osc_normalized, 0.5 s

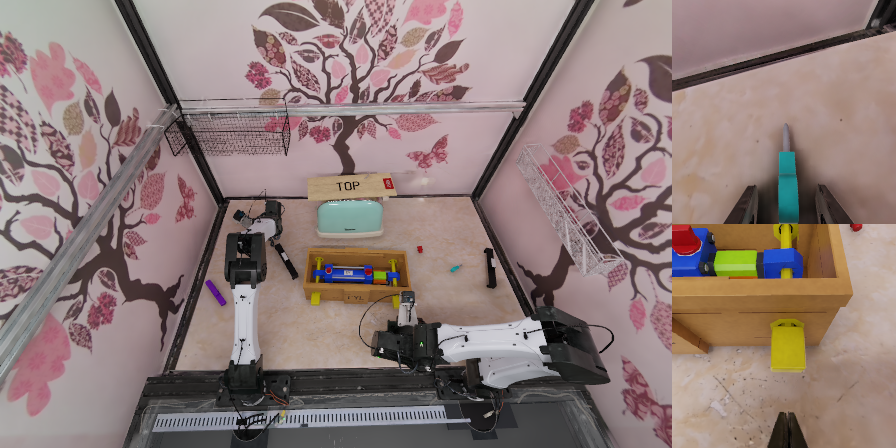R 165 -120 86, 74 -5 -67, -7 -100 0, 2. L 546 427 14, 29 77 -57, 94 -35 0, 35. Camera -128 71 888, 64 -1 -77, -2 -100 -1

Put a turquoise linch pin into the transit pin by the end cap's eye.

[0.000, 0.000, 0.000, 0.000, 0.000, 0.000, 0.98, 0.001, -0.001, -0.008, -0.003, -0.002, -0.001, 1.00]
